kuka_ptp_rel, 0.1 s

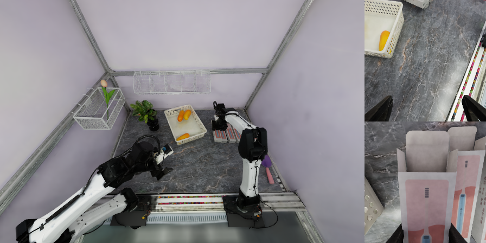R joints 9 126 106 -59 2 9, 468 -236 71, 21 1 -98, -2 -100 -1, 48. L joints -43 48 51 -49 10 11, 160 109 215, 35 -60 -72, -86 -51 1, 88. Camera -47 22 791, 64 1 -77, 1 -100 0

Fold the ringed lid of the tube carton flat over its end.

R: PTP_REL {A1 0.01, A2 0.71, A3 0.82, A4 0.11, A5 -0.01, A6 -0.04}
R: GRIP(36.6)
L: PTP_REL {A1 -0.02, A2 -0.28, A3 -0.08, A4 -0.22, A5 -0.02, A6 -0.02}
L: GRIP(88.9)
